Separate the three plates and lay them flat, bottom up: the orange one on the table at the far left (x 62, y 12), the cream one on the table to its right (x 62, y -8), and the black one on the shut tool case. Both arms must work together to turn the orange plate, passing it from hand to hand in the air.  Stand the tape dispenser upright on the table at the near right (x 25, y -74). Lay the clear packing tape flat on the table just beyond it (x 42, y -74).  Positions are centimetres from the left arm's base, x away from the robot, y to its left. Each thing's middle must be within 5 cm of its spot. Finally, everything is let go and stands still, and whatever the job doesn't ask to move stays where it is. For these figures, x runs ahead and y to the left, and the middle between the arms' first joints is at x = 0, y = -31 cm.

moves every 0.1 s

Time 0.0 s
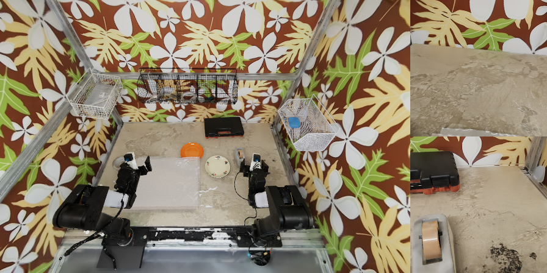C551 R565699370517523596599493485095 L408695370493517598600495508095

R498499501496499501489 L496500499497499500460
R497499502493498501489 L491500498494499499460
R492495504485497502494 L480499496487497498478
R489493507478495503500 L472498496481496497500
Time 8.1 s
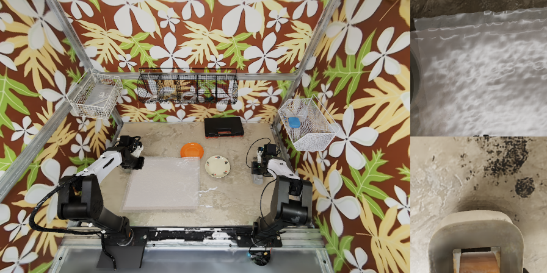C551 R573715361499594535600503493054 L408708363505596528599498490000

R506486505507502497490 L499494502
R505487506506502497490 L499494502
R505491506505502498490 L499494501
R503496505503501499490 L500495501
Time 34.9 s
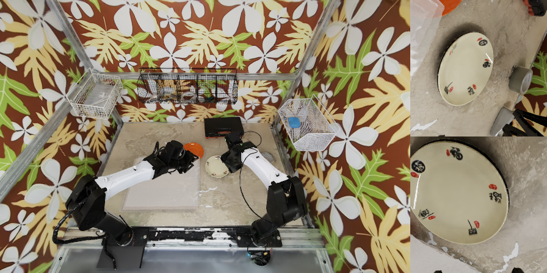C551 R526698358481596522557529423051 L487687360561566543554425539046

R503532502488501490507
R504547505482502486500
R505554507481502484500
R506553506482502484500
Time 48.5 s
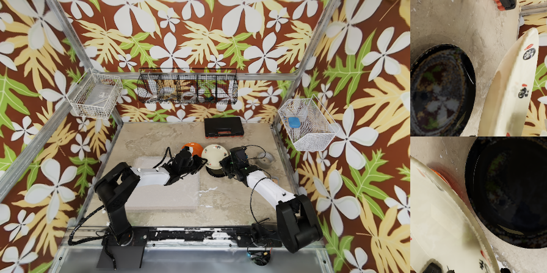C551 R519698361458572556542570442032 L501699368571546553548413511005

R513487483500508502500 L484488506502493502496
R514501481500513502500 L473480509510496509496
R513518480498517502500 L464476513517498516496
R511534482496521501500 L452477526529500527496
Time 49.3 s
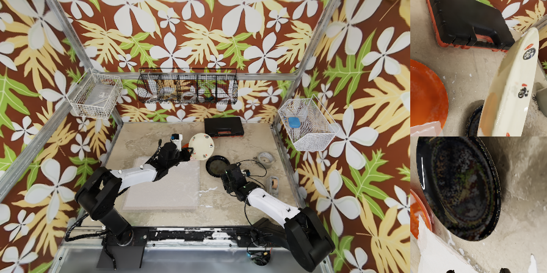C551 R522709348473574561530567432032 L479688381556540572579448467005

R511514504503519502500 L438487549550505552496
R509506507503515502500 L442489549548505554496
R508503506503511502500 L444496549544504558496
R507503504502509501500 L446508547537501562496
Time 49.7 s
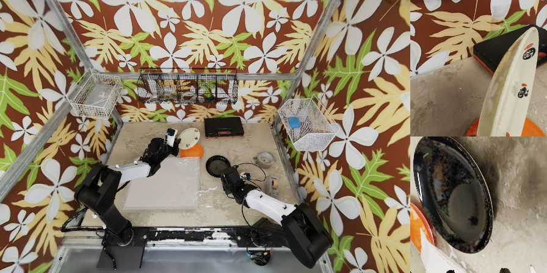C551 R523711349478572565523569432032 L461684396544529585586512451005

R507504503501507501500 L447512548534499564496
R506504502500506501500 L447508550533497565496
R506504502500506501500 L446502552534496565496
R506504501500505500500 L444501551533495564496
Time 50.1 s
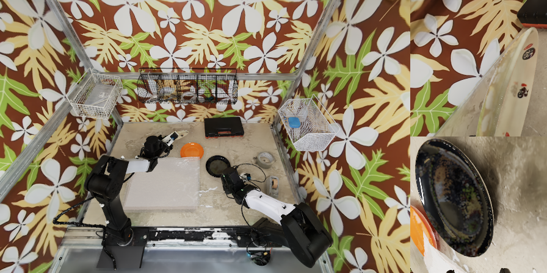C551 R524711349480572567520570431032 L446690409530525592557573462005

R505503501500503500500 L444502550532494563496
R503502501 L449508546528494554496
L455514541525494546496
L467521531518495531496
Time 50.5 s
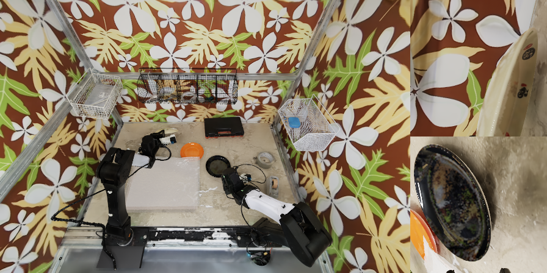C551 R524712349481572567519570431032 L432697422518514597511598484005

L476526523513496520496
L485523516509497510496
L489520512507497504496
L491512509505497501496
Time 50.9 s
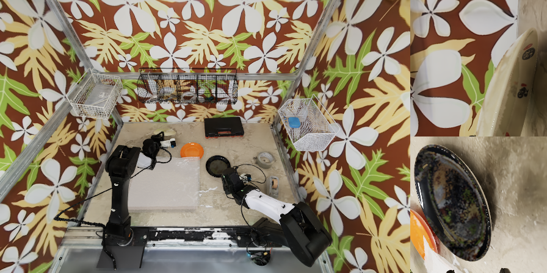C551 R524712349480572567519570431032 L429705426516509598497600492005

L491509506503497499496
L490508505501497499496
L490507505500497498496
L490507505500497498496
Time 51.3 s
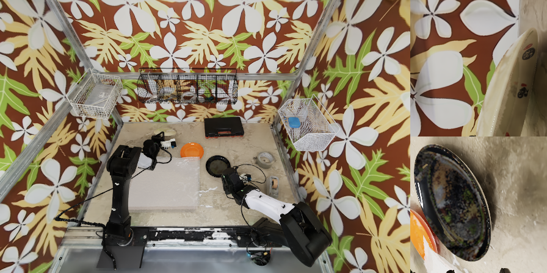C551 R524712349481572567519570431032 L430706426517507598496600493005

L490507505500497498496
L490507505500496498496
L489507505500496497496
L490507503500497497496
L493506501499497498496
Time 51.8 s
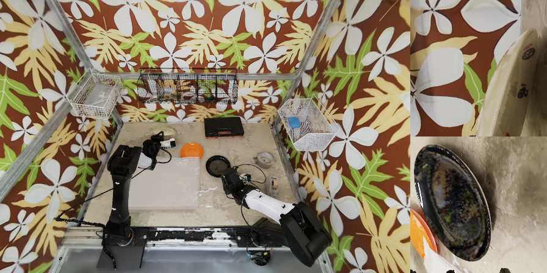C551 R524712349481572567519570431032 L428706427516506599496600495005

L496506500498498498496
L498505500
L499505500
L500505500
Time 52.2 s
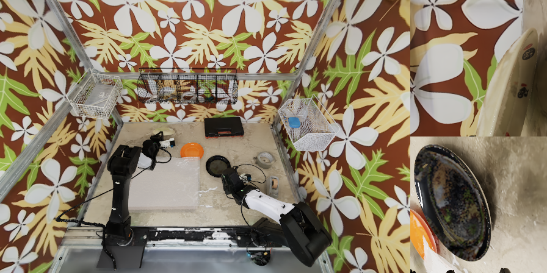C551 R524712349481572567520570431032 L427706427514505599498600495005

L500505500
L500505500
L500505500
L501505500
L501504499
L501505499
L501504499
L501504499
L501504499
L501504499
L500504499
L500504499
L500504499
R499503504501500500500 L500504498494500501540
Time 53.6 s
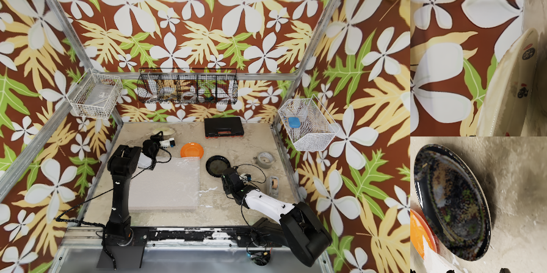C551 R524712349480572567520570431032 L427707427514507599498600494011

R498506508502500501500 L500504497490500502540
R498515514 L500506496481500503537
R498520519502500501500 L500496496478501503512
R495518523503500502500 L500492497476501503506
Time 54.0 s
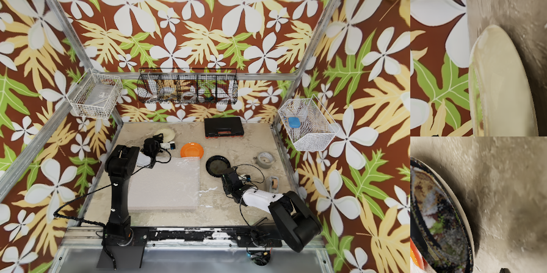C551 R526721352483575564520566428032 L426717425512533594495594467054

R492512525504499502500 L501497499474501503500
R489501528505499503500 L501503495474501503500
R488497528505499503500 L500506486474501503500
R491498522502499502500 L498498475477501503500
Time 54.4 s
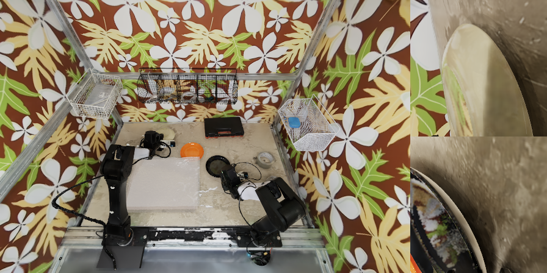C551 R524723359482572567519569430032 L426720424510557582491582444054

R493499516 L498496466479501502500
R495499510 L499480459484500499500
R496499506 L501464457488499496500
R497499503 L506452458492497485500
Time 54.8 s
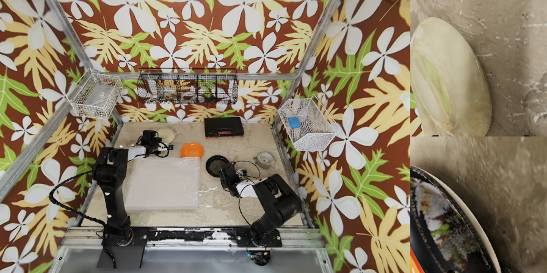C551 R523723361481572567519569431032 L424717411508572568492569428054

R497499503 L512443463495495473500
R497499503 L520449465494493461500
R498499503 L524458465491492452500
R498499502 L526462466490491447500
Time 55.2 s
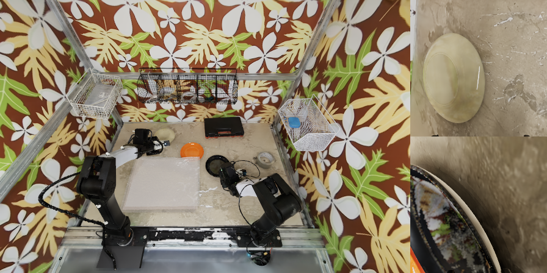C551 R522723362481572567519569431032 L428705400526573564520560423054

L528460467490491444500
L531454468491492442500
L532447470493492441500
L532442472495492441500
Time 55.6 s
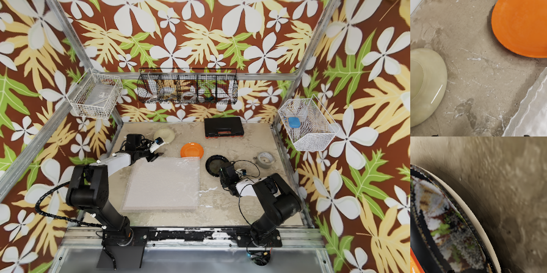C551 R522723362481572566519569430032 L434701387552563558556527422054

L531439473497493441500
L529439473498493443500
L527439473498494445500
L521443479501496455500
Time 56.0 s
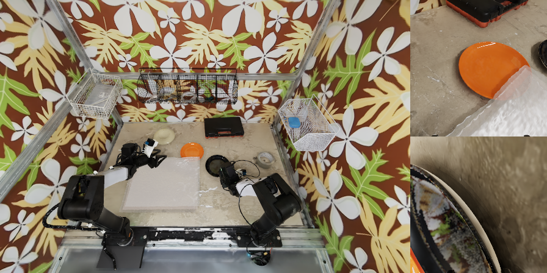C551 R522723362481572566519569430032 L441695377569540561570482431054

L518445485504498464500
L512451494508500477500
L509458497510501486500
L508464498512503492500
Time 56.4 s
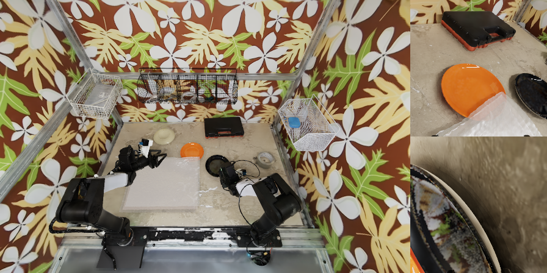C551 R522723362481572566519569430032 L442689375572526564569464437054

L507470497512504495500
L507473496511504497500
L506475496511504498500
L505479496510503499500
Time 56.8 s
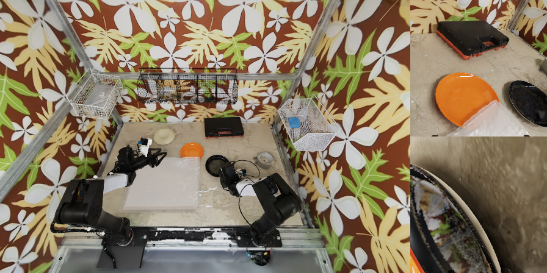C551 R522723362481572566519569430032 L443685375574521564567465434054

L504485498508502500500
L502492499504501500500
L500497500
hold
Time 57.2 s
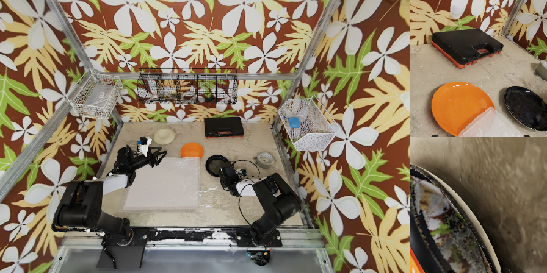C551 R522723362481572566519569430032 L444682374575517563565468431054

hold
hold
hold
R501499500501500500468
R501499500501500500468
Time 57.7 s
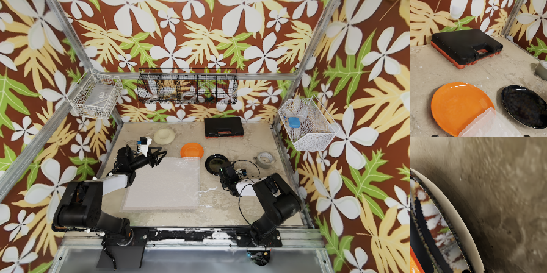C551 R522723362481572566519569430008 L444682374575517563565468431054

R500499500501500500488
hold
hold
hold
hold
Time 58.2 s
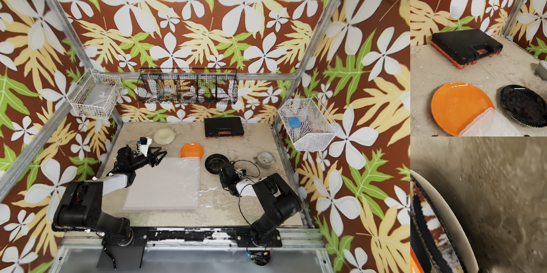C551 R522723362481572566519569430005 L444682374575517563565468431054

hold
hold
hold
hold
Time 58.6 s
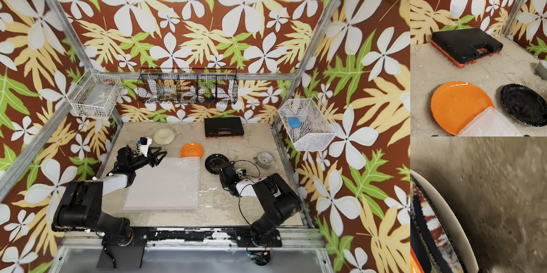C551 R522723362481572567519570431005 L444682374575518563565468431054

hold
R500493500503499499496
R500487501505497498496
R501471504512494494496
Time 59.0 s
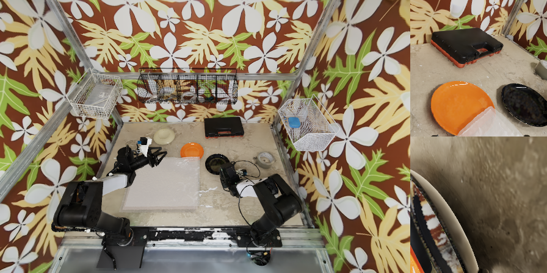C551 R523722362481571568521571432005 L444682374575518563565468431054

R500456509519491491496
R501444519526486480496
R501440528531483470496
R503441538534480457496
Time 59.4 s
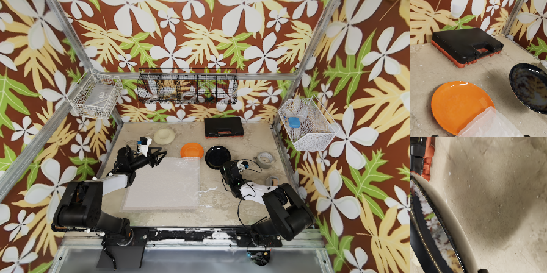C551 R524709367483557581543578454005 L444682374575518563565468431054

R503438546537479449496
R504433553540478444496
R505435554540478441496
R507441555538479438496
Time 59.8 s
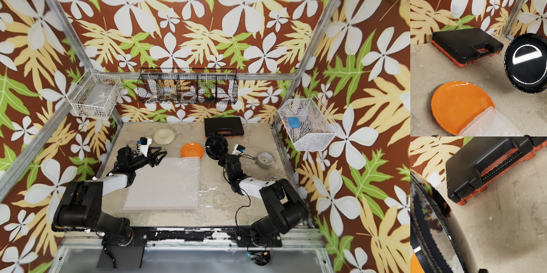C551 R527694381488535593586551492005 L444682374575518563565468432054

R504444555536479437496
R499452556531481434496
R497458556528485432496
R497467556524489430496
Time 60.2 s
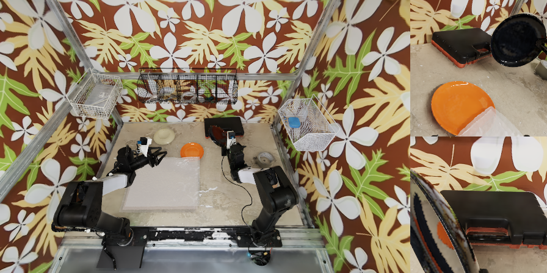C551 R531685399490517598598488512005 L444682374575518563565468432054

R499474556522492428496
R502478556521495428496
R503480556520496427496
R503482555519496430496
